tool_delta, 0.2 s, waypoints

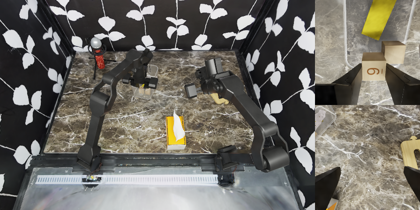R 191 678 474, -17 82 54, 95 0 30, 86. L -102 803 556, 0 100 0, 98 0 -22, 25. Camera 859, -1 87 49, 100 1 0

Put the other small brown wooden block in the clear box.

R500500500500500500499 L500500500500500500520
